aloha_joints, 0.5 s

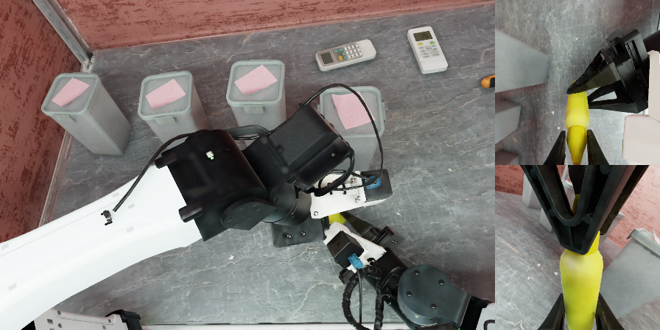R joints 64 88 10 70 25 -21, 215 -26 117, 77 62 -13, 61 -67 42, 29. L joints -56 88 81 -58 0 26, 202 5 189, 24 -34 -91, -97 -17 -19, 18. Camera 8 4 697, 46 18 -87, 8 -98 -16
[-0.980, 1.530, 1.407, -1.020, -0.008, 0.450, 0.20, 1.124, 1.533, 0.170, 1.216, 0.437, -0.363, 0.31]

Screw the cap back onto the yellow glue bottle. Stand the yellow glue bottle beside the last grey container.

[-0.985, 1.517, 1.399, -1.031, -0.019, 0.468, 0.06, 1.118, 1.530, 0.165, 1.200, 0.420, -0.362, 0.15]
